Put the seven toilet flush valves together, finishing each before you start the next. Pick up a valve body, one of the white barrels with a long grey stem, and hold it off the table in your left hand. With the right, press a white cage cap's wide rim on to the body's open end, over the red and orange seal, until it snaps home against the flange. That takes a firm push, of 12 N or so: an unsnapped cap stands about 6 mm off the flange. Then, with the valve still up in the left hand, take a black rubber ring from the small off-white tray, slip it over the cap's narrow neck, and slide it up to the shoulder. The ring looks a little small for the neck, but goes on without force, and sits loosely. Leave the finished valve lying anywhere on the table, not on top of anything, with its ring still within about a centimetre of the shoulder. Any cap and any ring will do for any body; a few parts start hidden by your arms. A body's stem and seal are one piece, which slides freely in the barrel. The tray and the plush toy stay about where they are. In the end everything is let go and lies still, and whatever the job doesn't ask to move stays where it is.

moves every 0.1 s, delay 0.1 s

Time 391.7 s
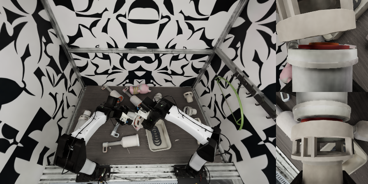C549 R524678334483598511556500583051 L499687352574565519461564433071

L508495495
L508493497
R499502500499500499490 L506492499503500500490
R499505500 L504493500503500500490
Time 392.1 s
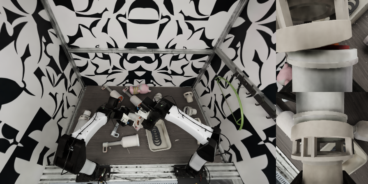C549 R523678334483598511556500583051 L500688350573566518461563432071

R500509500 L502494500
R500512500 L502493501503500499490
R500513500 L502493500503500499490
R499513500501500501490 L502494500
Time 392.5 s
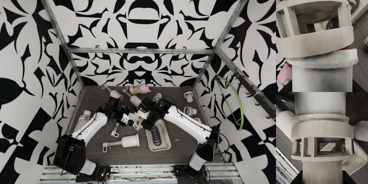C549 R523679334484598510556501583051 L500688350573566519461563433071

R498510501503500504490 L502496500
R499510501504500506490 L503496499
R499508500506500508490 L505493499501502497490
R499507501507501510490 L505492499501503497490
